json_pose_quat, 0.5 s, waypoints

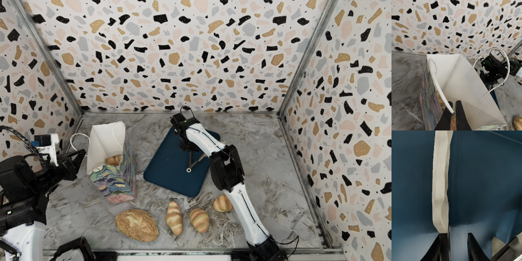R 477 -73 31, 28 -18 -94, -17 -98 14, 31. L 254 295 313, 90 -35 -26, -26 -91 33, 4. Camera -137 -64 879, 65 -2 -76, -1 -100 1
{"right": {"position": [0.477, -0.073, 0.031], "rotation": [0.081, 0.982, -0.074, 0.150], "gripper": 0.031}, "left": {"position": [0.254, 0.295, 0.313], "rotation": [0.216, 0.794, -0.008, 0.568], "gripper": 0.004}}

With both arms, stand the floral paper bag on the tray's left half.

{"right": {"position": [0.470, -0.057, 0.110], "rotation": [0.054, 0.981, -0.053, 0.177], "gripper": 0.032}, "left": {"rotation": [0.216, 0.794, -0.010, 0.569], "gripper": 0.001}}
